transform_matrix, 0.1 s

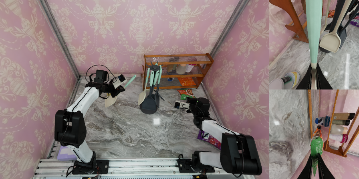R 384 -324 133, 92 -1 -40, 40 1 92, 14. L 418 125 204, 40 -72 -57, -91 -40 -12, 11. Camera -121 60 857, 63 -1 -77, -1 -100 1
right matrix: 0.003 0.399 0.917 0.384 1.000 0.009 -0.007 -0.324 -0.011 0.917 -0.399 0.133; gripper: 0.014
left matrix: 0.144 -0.906 0.398 0.418 -0.569 -0.404 -0.716 0.125 0.810 -0.123 -0.573 0.204; gripper: 0.011

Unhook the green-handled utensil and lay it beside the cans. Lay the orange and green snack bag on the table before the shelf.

right matrix: 0.040 0.419 0.907 0.378 0.999 -0.020 -0.034 -0.319 0.004 0.908 -0.419 0.103; gripper: 0.000
left matrix: 0.177 -0.924 0.338 0.416 -0.671 -0.364 -0.646 0.148 0.720 -0.113 -0.685 0.170; gripper: 0.000
